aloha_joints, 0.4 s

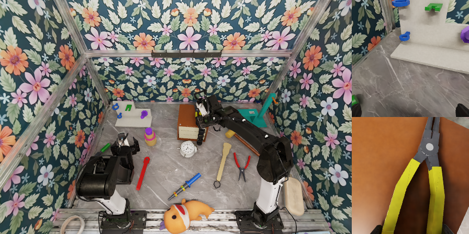R joints 29 110 97 -42 2 4, 444 -72 169, 51 24 -83, 41 -91 -1, 55. L joints 0 93 14 65 -19 -2, 366 357 91, 92 32 -25, 31 -95 -6, 93. Camera -119 66 889, 64 1 -77, 0 -100 -1
[0.001, 1.624, 0.245, 1.126, -0.328, -0.036, 1.00, 0.507, 1.922, 1.697, -0.734, 0.042, 0.078, 0.59]

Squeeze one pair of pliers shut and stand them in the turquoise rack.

[0.001, 1.624, 0.245, 1.126, -0.328, -0.036, 1.00, 0.499, 1.928, 1.701, -0.727, 0.056, 0.084, 0.05]
